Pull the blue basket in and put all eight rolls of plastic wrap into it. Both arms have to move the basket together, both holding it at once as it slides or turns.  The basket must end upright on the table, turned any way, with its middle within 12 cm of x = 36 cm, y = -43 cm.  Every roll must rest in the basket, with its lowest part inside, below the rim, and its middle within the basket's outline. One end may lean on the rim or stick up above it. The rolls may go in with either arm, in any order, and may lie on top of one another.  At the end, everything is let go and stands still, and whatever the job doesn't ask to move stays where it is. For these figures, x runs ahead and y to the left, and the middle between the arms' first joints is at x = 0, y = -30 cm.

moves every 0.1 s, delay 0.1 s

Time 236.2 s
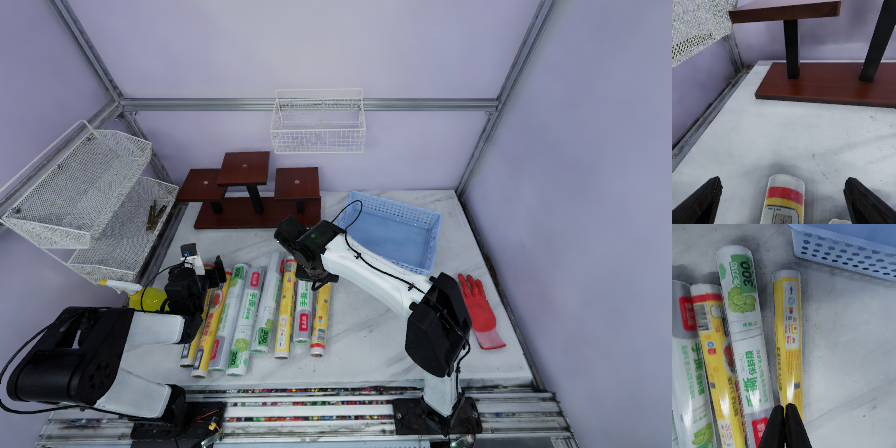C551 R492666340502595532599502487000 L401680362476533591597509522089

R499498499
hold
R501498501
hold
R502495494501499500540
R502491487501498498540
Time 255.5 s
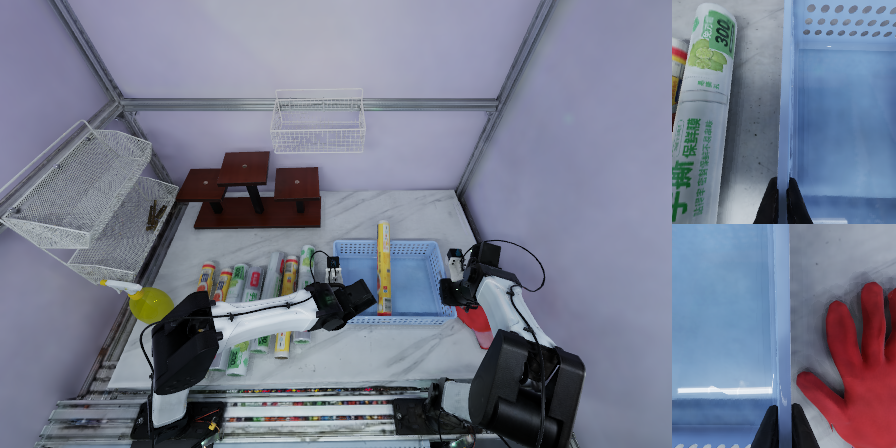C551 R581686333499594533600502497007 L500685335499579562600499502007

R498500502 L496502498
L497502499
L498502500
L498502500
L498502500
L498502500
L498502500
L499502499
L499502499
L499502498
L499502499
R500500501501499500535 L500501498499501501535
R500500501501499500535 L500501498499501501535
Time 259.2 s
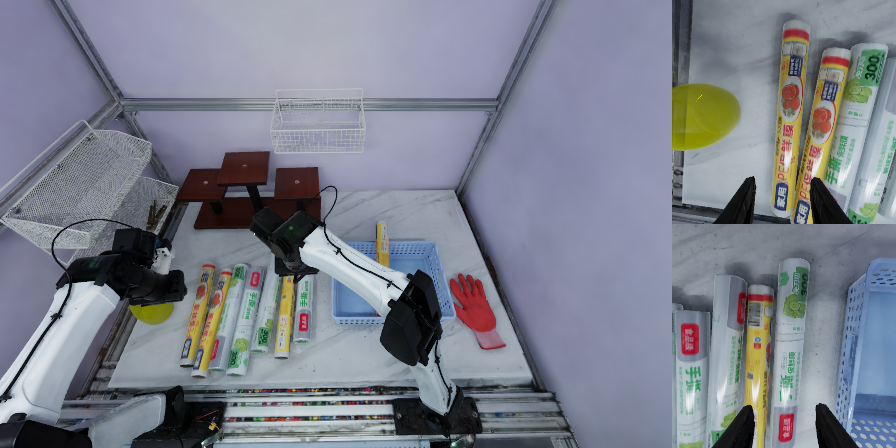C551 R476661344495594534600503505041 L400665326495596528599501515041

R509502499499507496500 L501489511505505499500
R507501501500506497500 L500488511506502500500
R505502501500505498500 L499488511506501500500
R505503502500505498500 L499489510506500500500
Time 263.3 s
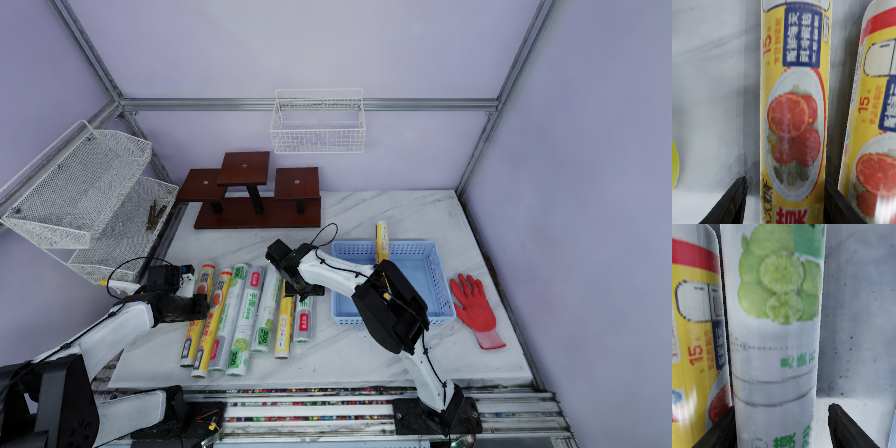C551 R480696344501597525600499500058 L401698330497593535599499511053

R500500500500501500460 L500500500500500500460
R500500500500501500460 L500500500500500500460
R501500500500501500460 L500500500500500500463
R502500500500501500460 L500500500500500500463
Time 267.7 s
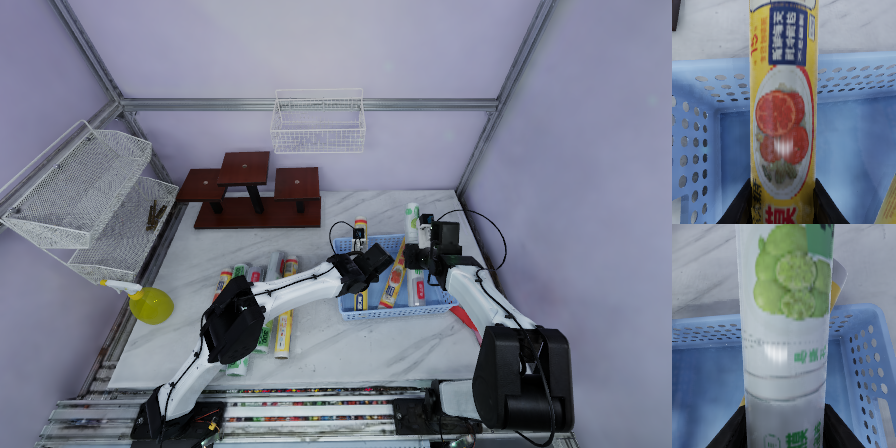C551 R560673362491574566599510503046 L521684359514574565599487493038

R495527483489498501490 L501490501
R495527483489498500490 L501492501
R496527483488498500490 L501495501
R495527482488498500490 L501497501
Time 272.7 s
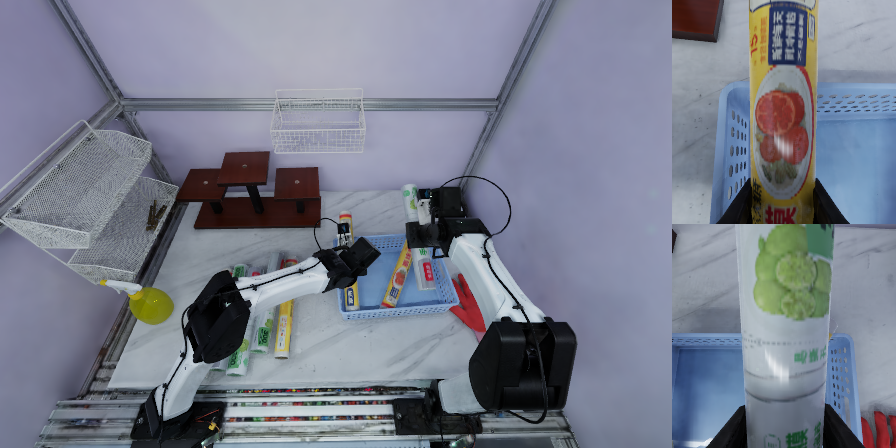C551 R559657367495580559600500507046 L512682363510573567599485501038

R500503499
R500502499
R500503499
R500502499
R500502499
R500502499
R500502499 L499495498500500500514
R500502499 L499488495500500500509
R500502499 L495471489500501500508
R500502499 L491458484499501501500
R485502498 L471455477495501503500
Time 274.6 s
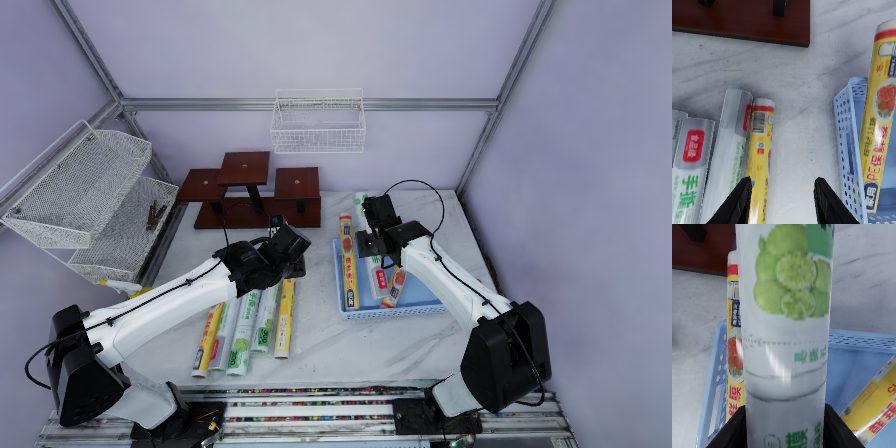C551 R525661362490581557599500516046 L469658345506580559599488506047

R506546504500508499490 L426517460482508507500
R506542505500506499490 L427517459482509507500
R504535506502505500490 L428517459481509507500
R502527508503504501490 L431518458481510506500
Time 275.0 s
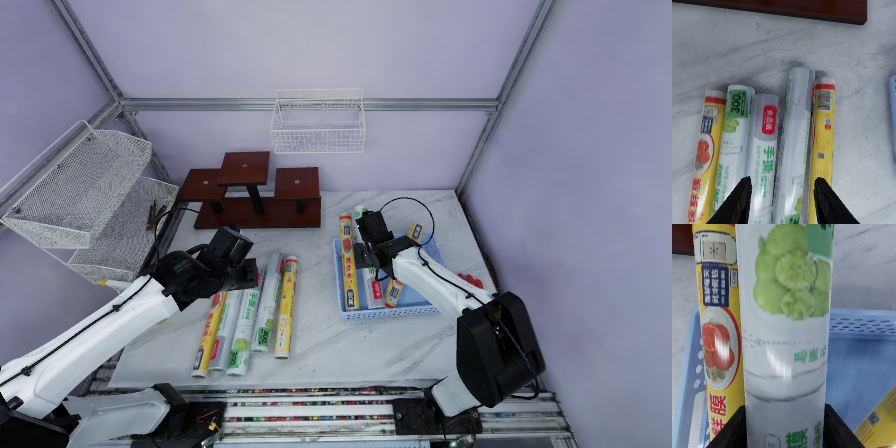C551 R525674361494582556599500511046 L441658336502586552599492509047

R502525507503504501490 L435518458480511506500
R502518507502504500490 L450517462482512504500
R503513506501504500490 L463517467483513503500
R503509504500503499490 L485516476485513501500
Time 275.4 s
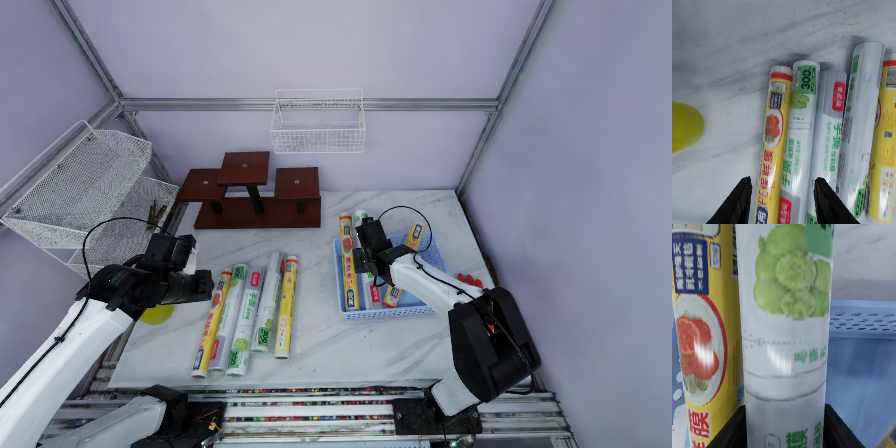C551 R525679362493581558599501511046 L417659327497590543599499510047

R503508503500503499490 L499514484488511499500
R504509502499503499490 L507512490490510498500
R504509501499503499490 L508511492492507498500
R504509500499503499490 L508511493492506498500
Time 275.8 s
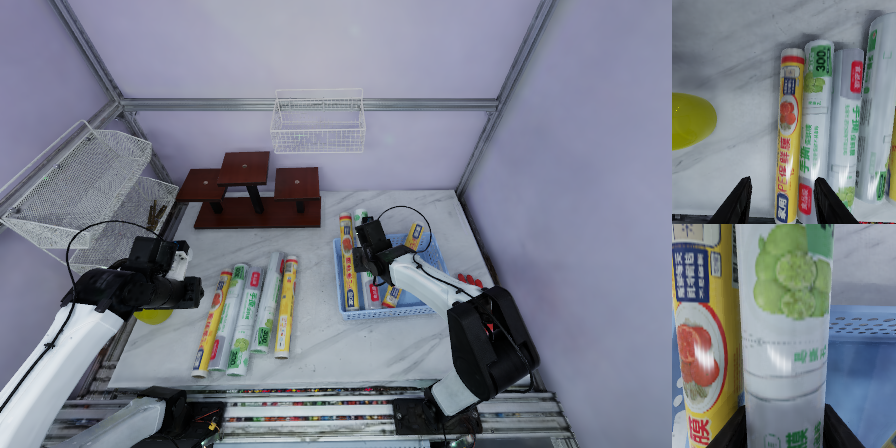C551 R525679363494580559600501510046 L413660324498592538600501504047

R504507500 L507510494493505498500
R503503500 L505510495493503498500
R502501500 L504507496495502498500
L503504498497501499500
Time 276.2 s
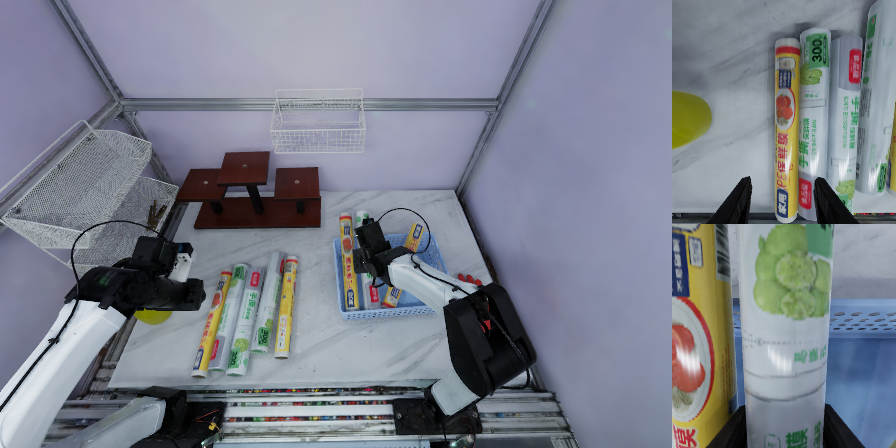C551 R526681363495581559600500508046 L415662322500594533600500500047

L501501499
hold
hold
hold
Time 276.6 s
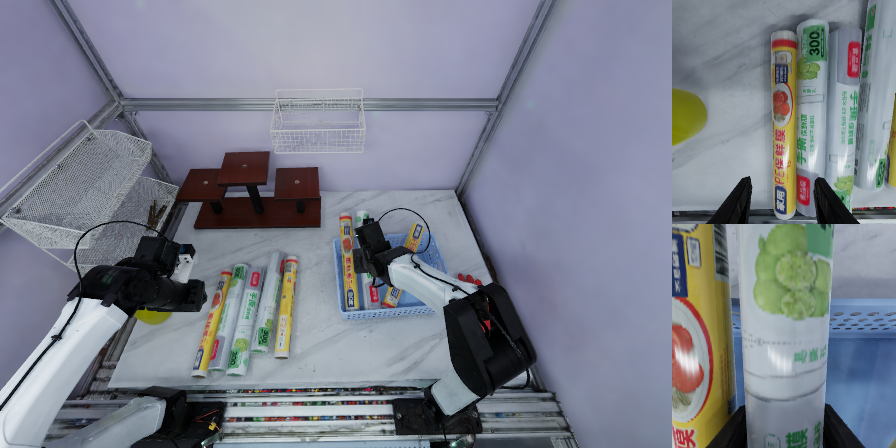C551 R526681363496581559600500507046 L415662322501595532600499500047

R500494498500499500514
R500488497500499500509
R502472492500500500508
R504456487500501500500
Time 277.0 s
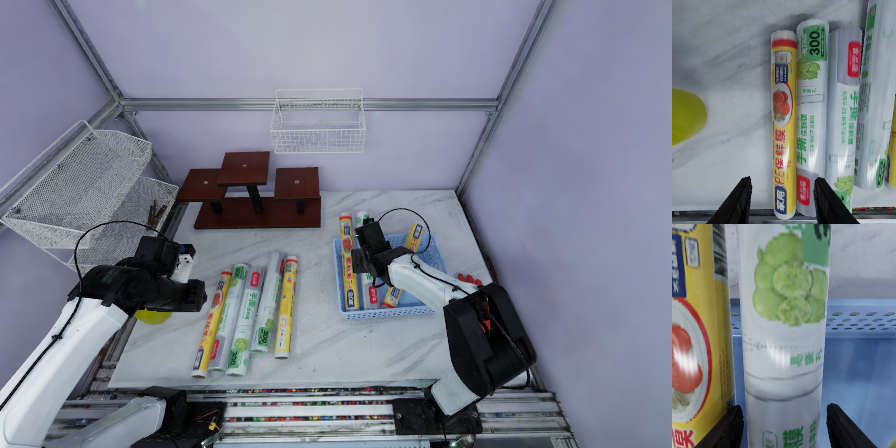C551 R526680362496581559600500507055 L415663322501595532600500500047

R521443479500512500500
R537440470500523500500
R552451462498533499500
R562462458495539498500
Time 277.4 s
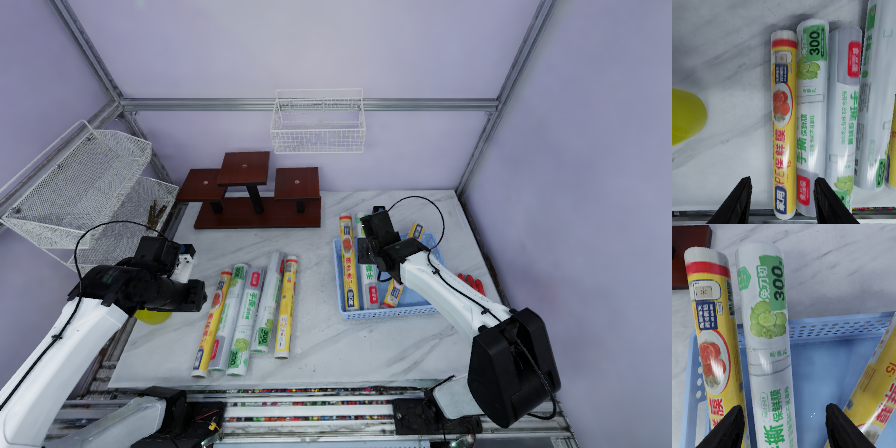C551 R533660359504576565600502491055 L415663322501595532600500500047

R557475461494536498500
R552482465494532498500
R536491473494522498500
R522495480495513498500
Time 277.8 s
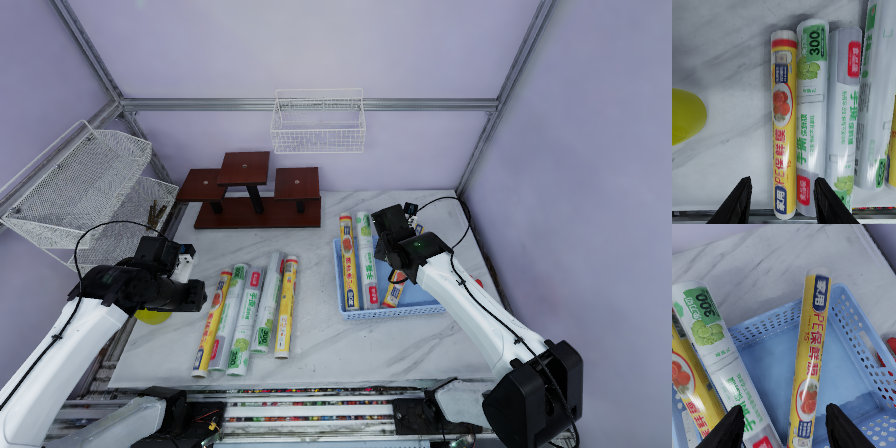C551 R546653351524577559592501461055 L415663322501595532600500500047

R512497485496506498500
R509498488496503499500
R507498490497502499500
R506497491497502499500
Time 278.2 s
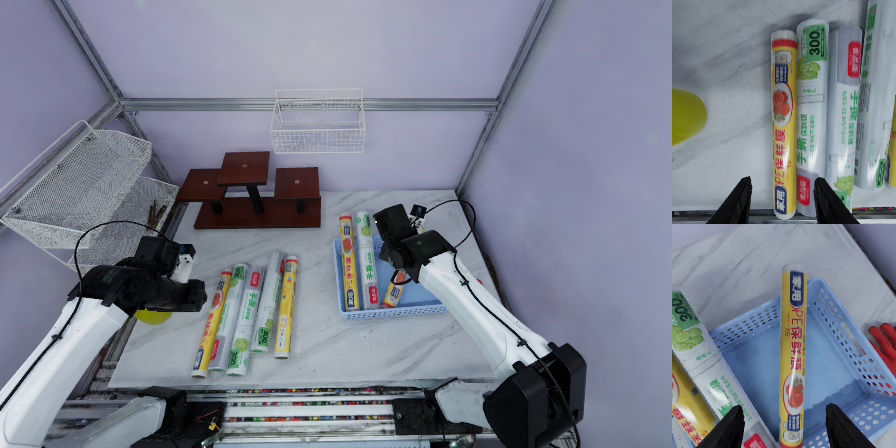C551 R548653350527577557590500457055 L415663322501595532600500500047

R505497492
R504497495
R502499497
hold
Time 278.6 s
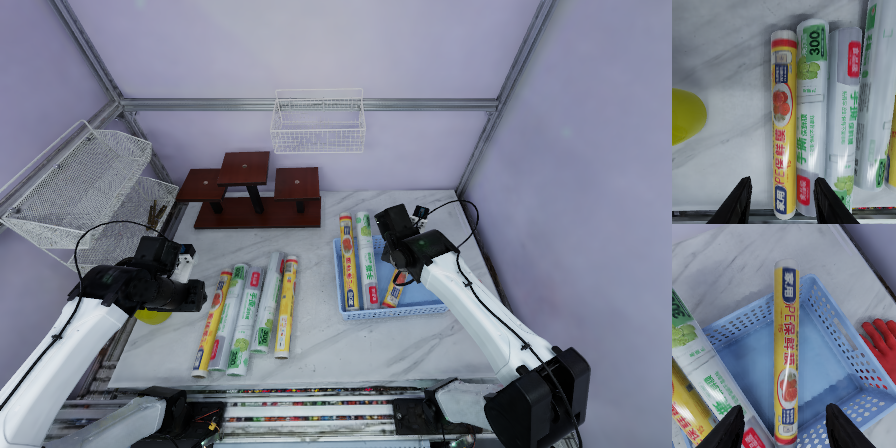C551 R549652348529578555590499456055 L415663322501595532600500500047

hold
hold
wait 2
R499512500499500501505
R498525499497500502505
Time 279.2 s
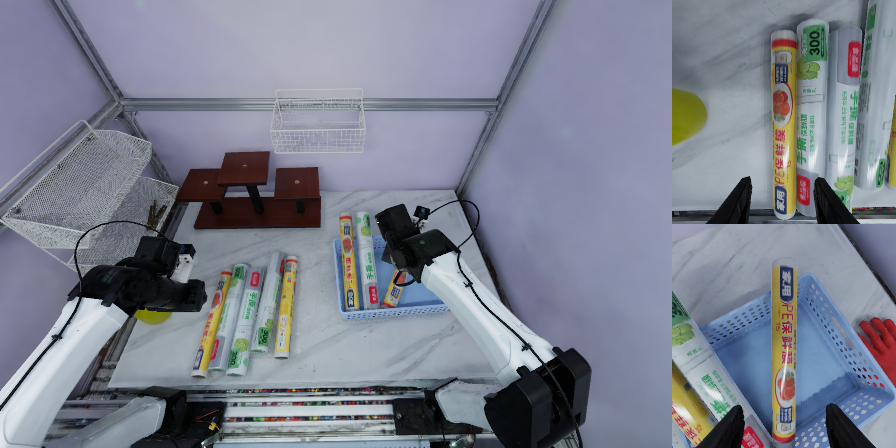C551 R549652347529578555589498455056 L415663322501595532600500500047

R497546498494500503500
R497563496492500504500
R497565503493499505500
R498560511495499505500
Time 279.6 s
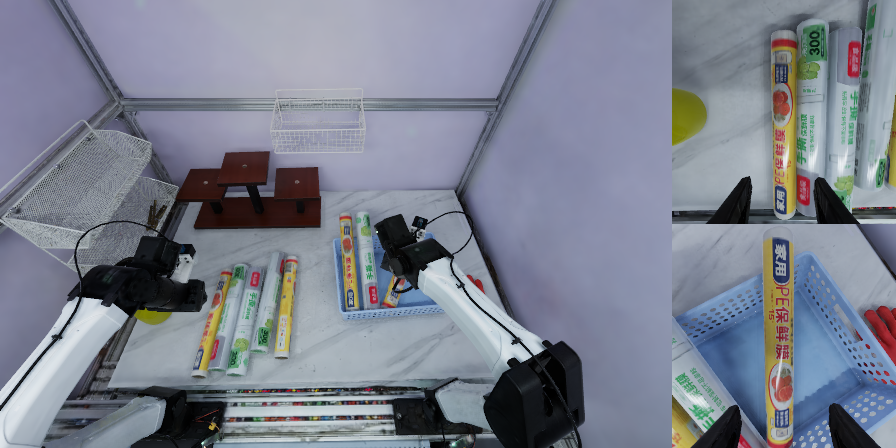C551 R551666345529582549589496454059 L415663322501595532600500500047

R498546518498499505500
R498537519500498504500
R499531518500496503500
R500531515499496502500
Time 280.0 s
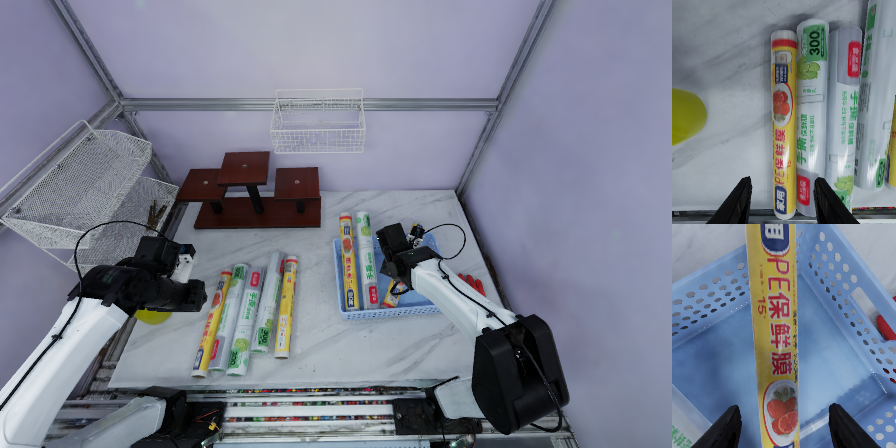C551 R552677351528583548587498452059 L415663322501595532600500500047

R501532513498496502500
R500533512498496501500
R498526507498495501500
R496519503498495501500
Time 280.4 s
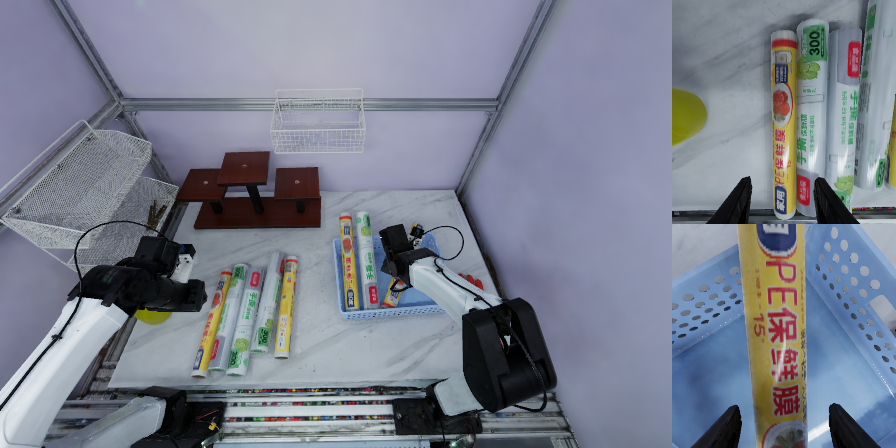C551 R554682354528583548587499451059 L415663322501595532600499500047

R496513500498496501500
R496512498497496501500
R497513496497496501500
R497513496496497501500
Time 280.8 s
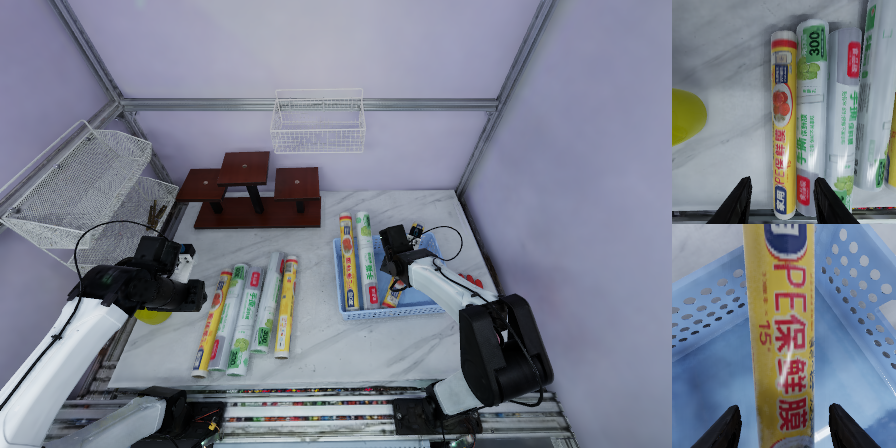C551 R554683356527582550588500453059 L415662322501595532600499500047

R498512496497497501500
R498509497497498500500
R499505498
hold
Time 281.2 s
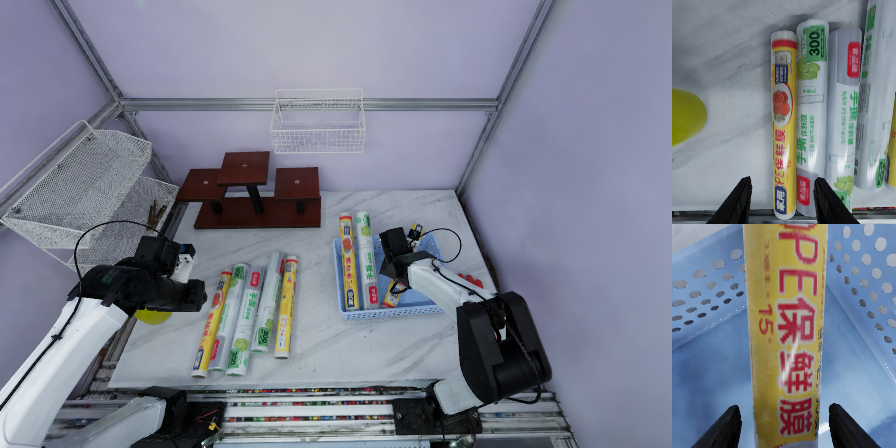C551 R553686355525584548589499455059 L415662322501595532600499500047

hold
hold
hold
R500499500500500500460
R500499500500500500460
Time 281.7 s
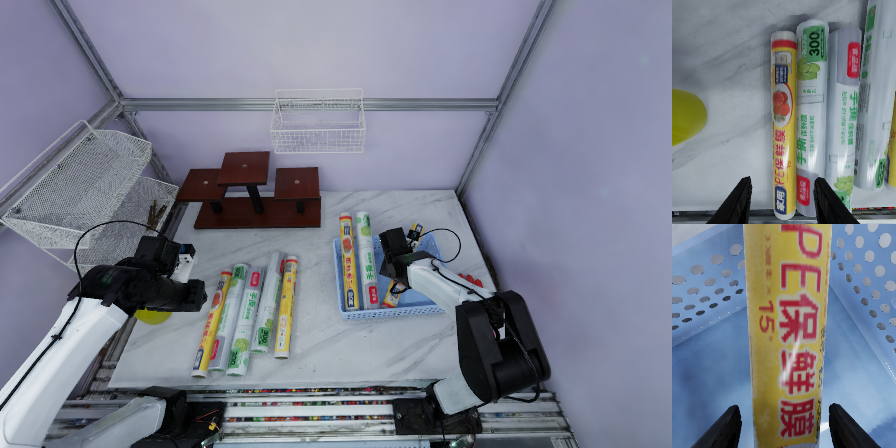C551 R553686355525584548589499455041 L415662322501595532600499500047

R500499500500500500460
R500499500500500500463
R500499500500500500464
R500499500500500500464
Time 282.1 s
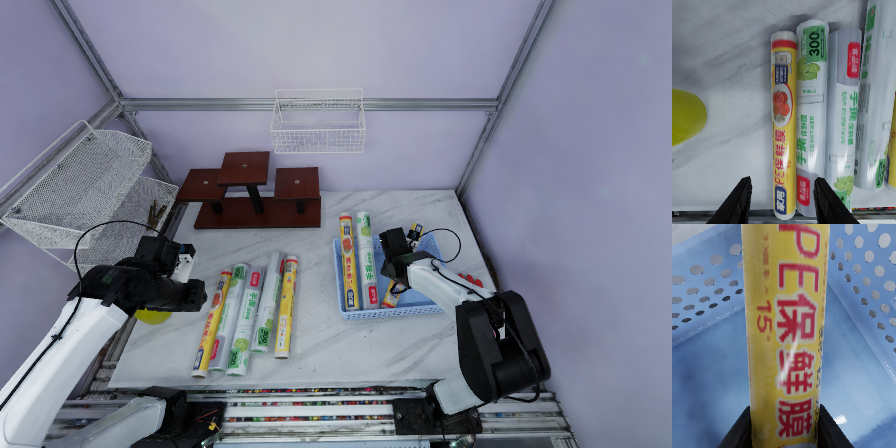C551 R553686355525584548589499455037 L415662322501595532600499500047

R499490504500498500490
R499480508501495500490
R496477511501486501490
R494476514502478501490
R492479514502472501490
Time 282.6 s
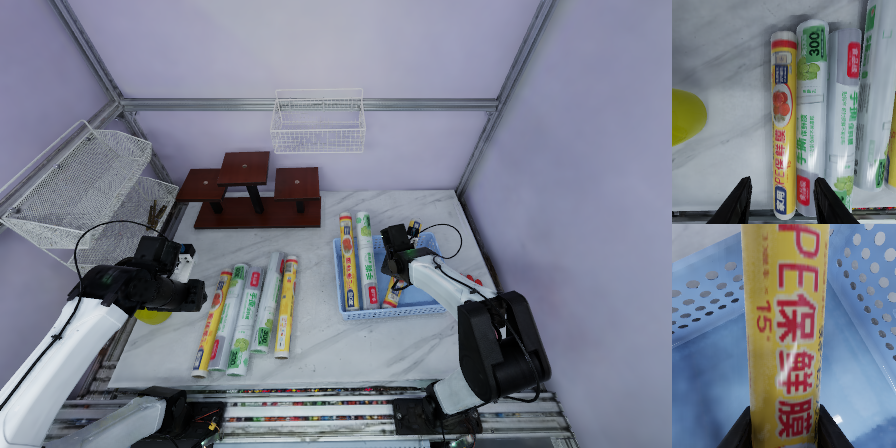C551 R553685356522585547592498461037 L415662322501595532600499500047

R488478516504468501490
R485479517505466502490
R483481517506465502490
R485491514506473502490
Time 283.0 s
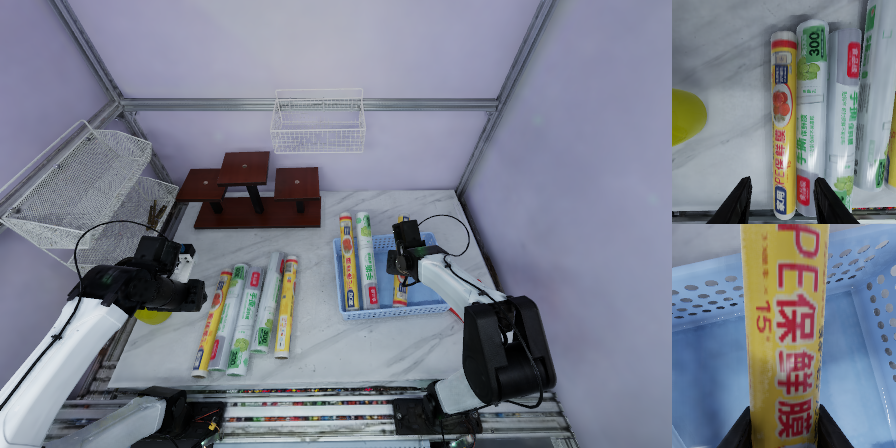C551 R552683359506587549600498490037 L415662322501595532600499500047

R486500510506480502490
R489500508506488502490
R493500506505493502490
R495499504503496502490
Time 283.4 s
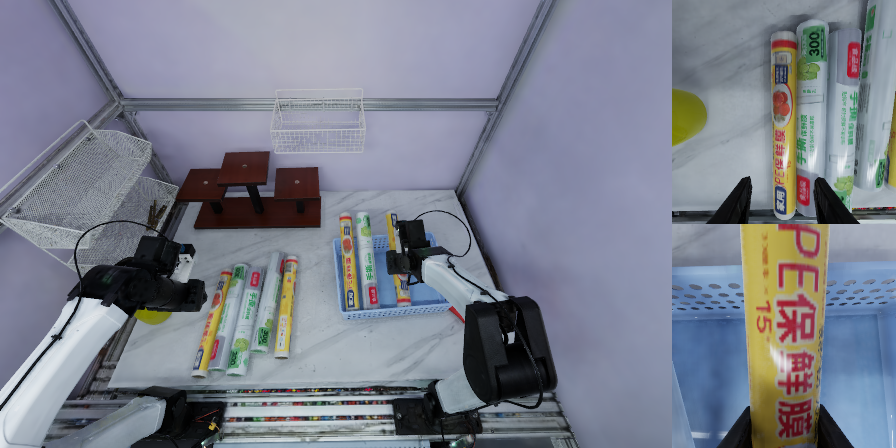C551 R549683360498585552600499505037 L415662322501595532600499500047

R496499503502497502490
R497498503502498501490
R498498503
R499499503
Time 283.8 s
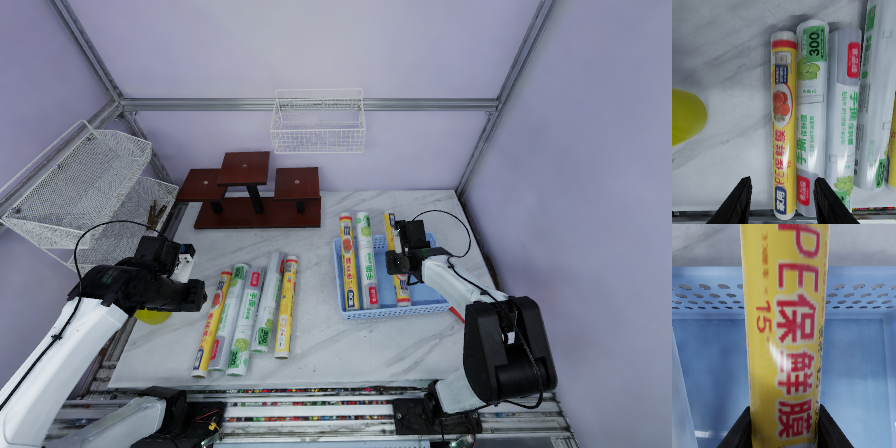C551 R549683360496585553600500508037 L415662322501595532600499500047

R500498503
R500498502
R500498502
hold
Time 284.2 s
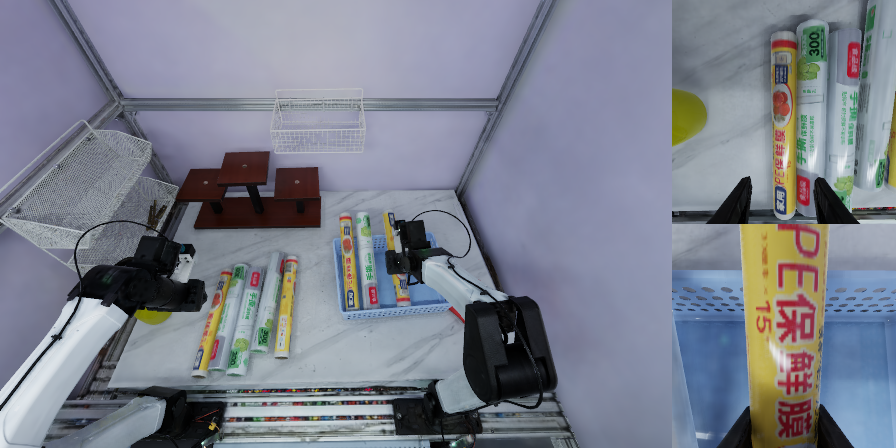C551 R548683361496584554600500508037 L415662322501595532600499500047

hold
hold
R500493498500500500514 L500514496501500500500
R500487497500500500509 L499528493
R498469492500501500508 L497550487502499500500
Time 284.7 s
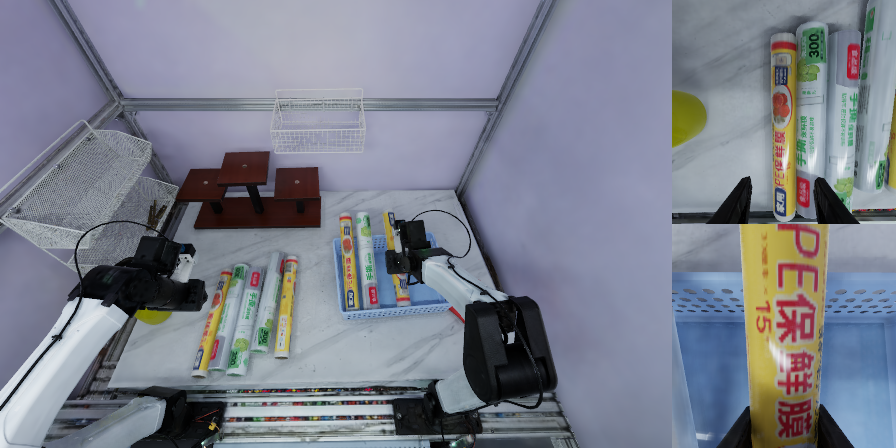C551 R548683361495584554600500508047 L415665322501594533600499500047

R495451488 L496561484503499500500
R474440482499501500500 L498557495505499500500
R455442476496502500500 L499547509506499499500
R435463466491503500500 L499532519506499499500
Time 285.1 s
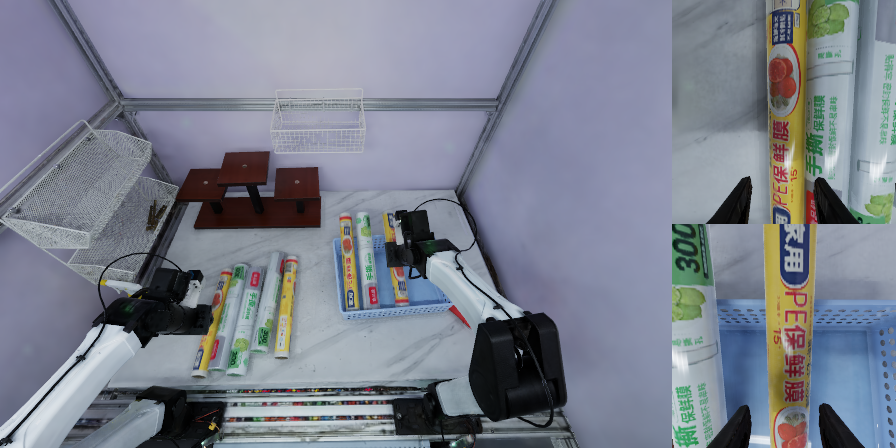C551 R541666360493582557599501511046 L414684316501595531600500500047

R432482460487506498500 L499525519505499500500
R434498459485509497500 L498521515504499500500
R436507462485511495500 L496520511503500500500
R438510464486513495500 L493519507
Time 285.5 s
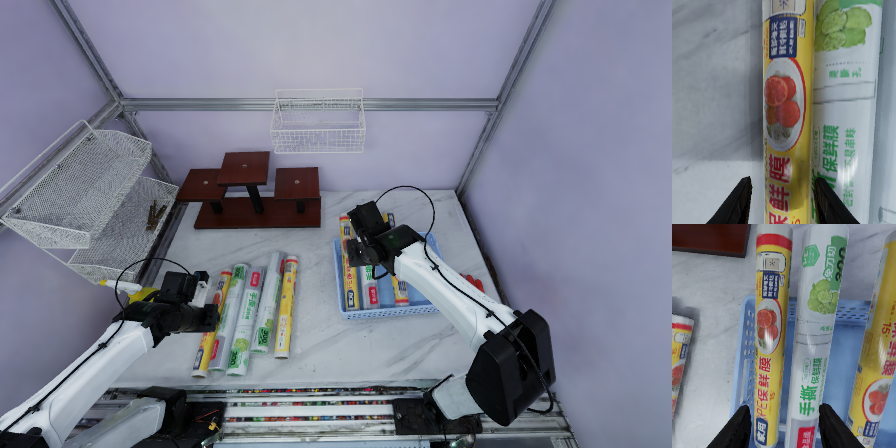C551 R516659352490586551599503514046 L414690320501594534600499501047

R438507466488513495500 L491518505
R438505468490513495500 L493519505
R438504468491512495500 L494522503
R441505468491511494500 L496519500
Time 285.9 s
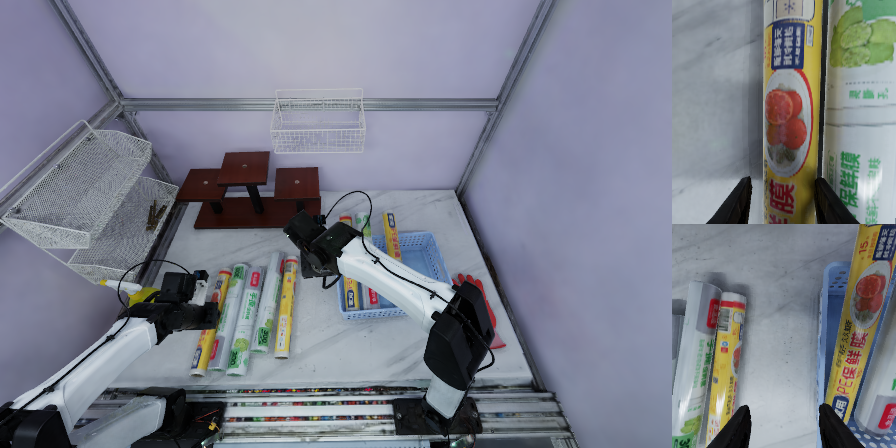C551 R489661343492591542599504510046 L412694324501593536600498502047

R444506468491511493500 L497513498
R459506472492510492500 L498507498
R473507476492509491500 L498506496
R497506482494508490500 L498507494
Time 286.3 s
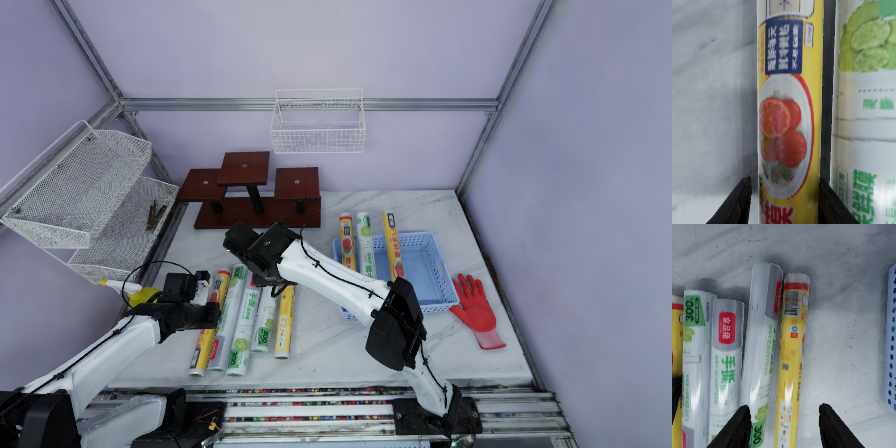C551 R462662336492593535600506505046 L412697325501593537600498501047

R511505487496506491500 L498508493
R519505489497505491500 L498507494
R516503492498503492500 L499504496
R513501493499502494500 L499501498
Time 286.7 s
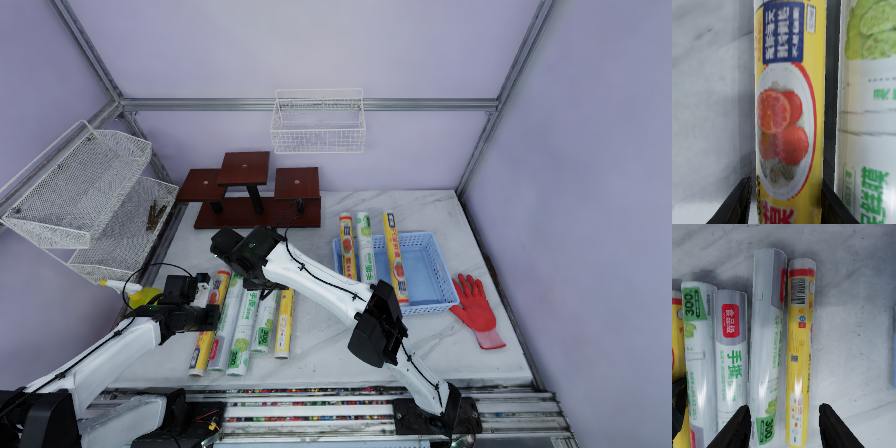C551 R462663334496594533600504501046 L412698324501593536600499501047

R512500494499502494500
R509500495500502495500
R507499496500501496500
R503499498
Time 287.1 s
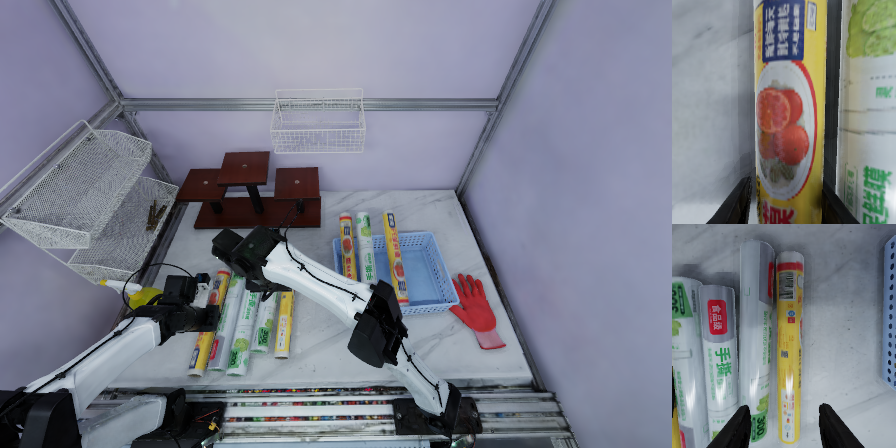C551 R464663333500595532600500500046 L411698323501593536600499500047

hold
R499498501
R498499501
R498500501
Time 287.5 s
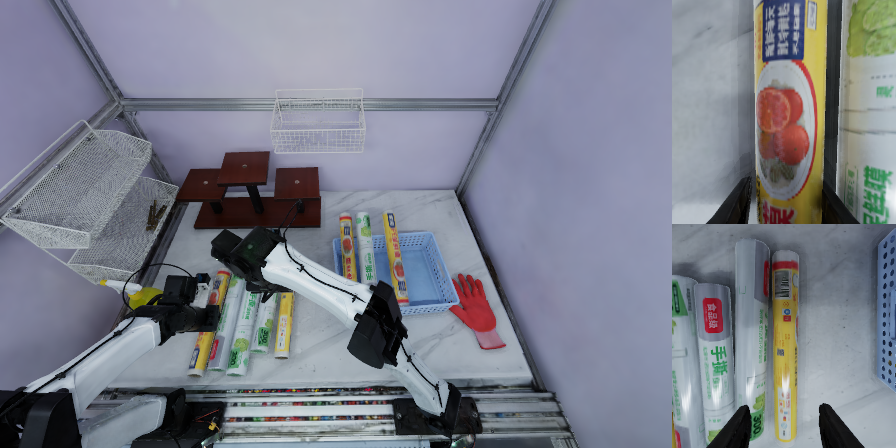C551 R465662333501595532600499499046 L411698323501593536600499500047

R499501501
R499502500
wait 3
R500514498498500500507
R501527496496500500507
R502546493493500500505
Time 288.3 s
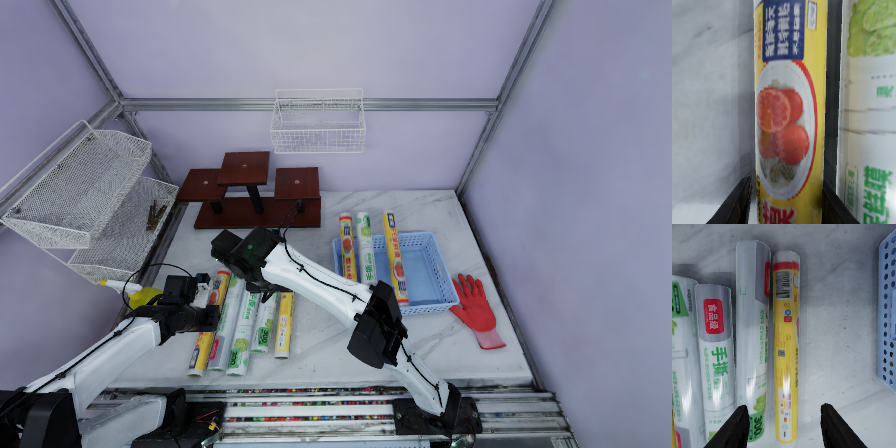C551 R465665333503595531600497500050 L411698323501593535600499501047

R501549492493500503500
R496540498495500507500
R491529505498500510500
R488516509501500511500
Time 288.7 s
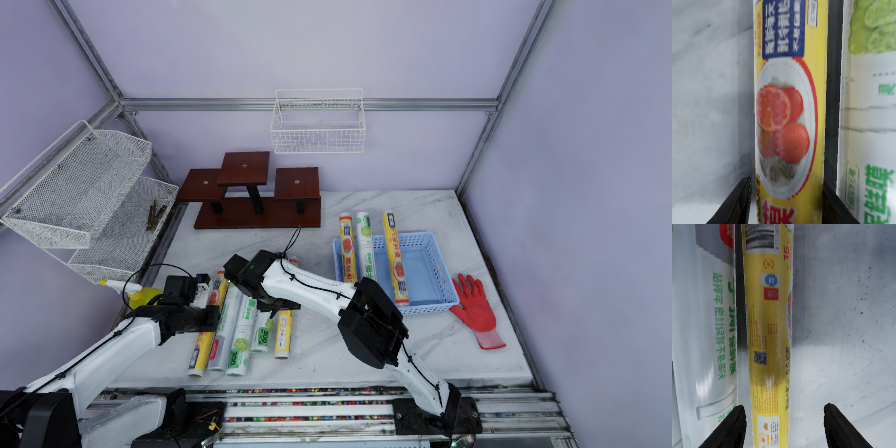C551 R468687328509597522600490501052 L411698323501594535600499501047

R491511511501500509500
R494509511501500507500
R496509509500499506500
R499512508500499504500
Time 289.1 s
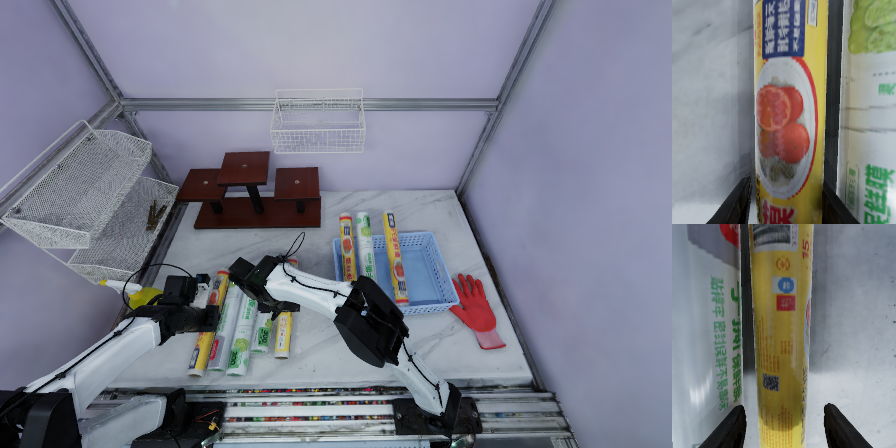C551 R466692331504597524600496499052 L411698323501594535600499501047

R501513506499499503500
R501514506499499503500
R501517507
R502514505
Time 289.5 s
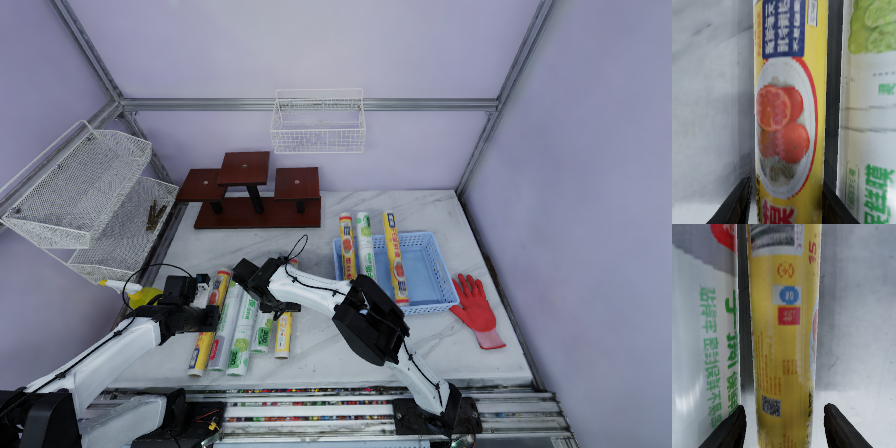C551 R466695332503597525600497499052 L411698323501594535600499501047

R501510504
R501508502
R501507501
R501507501
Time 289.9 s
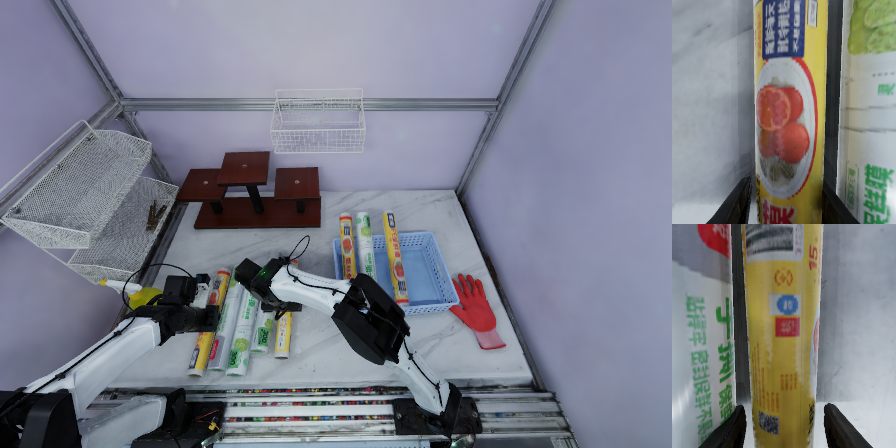C551 R466696333502597526600498499052 L411698323501594535600499501047

R502507500
R502506500
R501504500
R501502499
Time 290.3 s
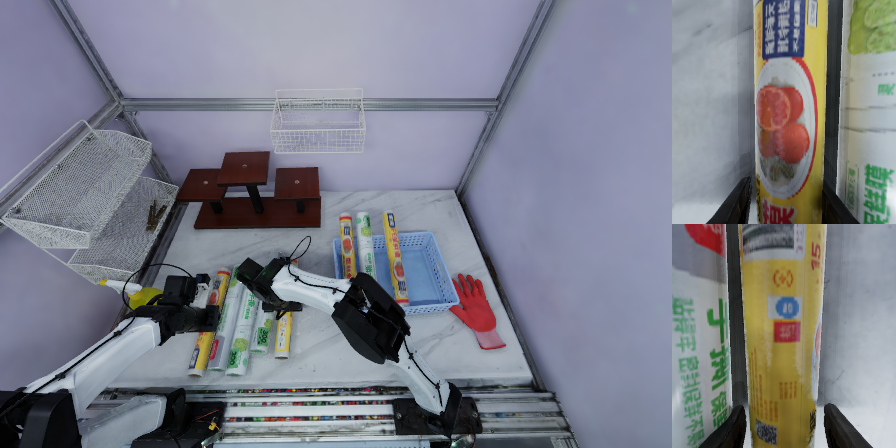C551 R466697333501597524600499500052 L411698323501594535600499501047

R501502499
R501502499
hold
hold
R501501500500500499460 L500500500501500500460
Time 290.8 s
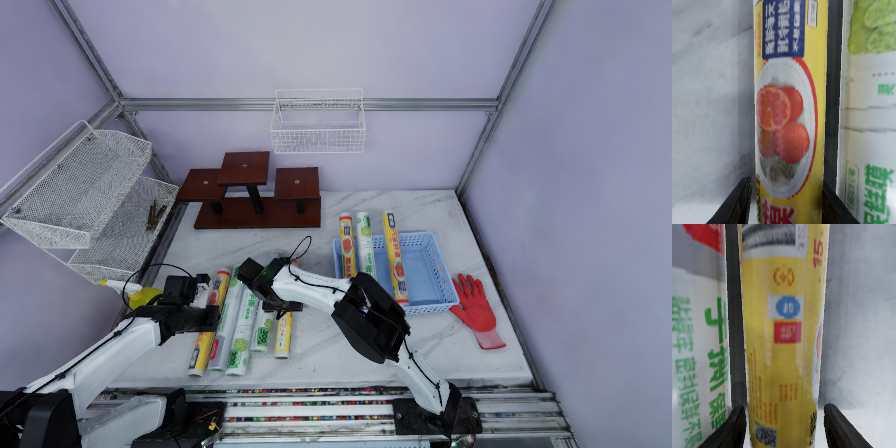C551 R466698333500597524600499500052 L411698323501594535600499501047

R500500500500500499460 L500500500501500500460
R501500500500500499462 L500500501500500500463
R501500500500500499462 L500500501500500500463
R500500500500500500462 L500500501500500500463
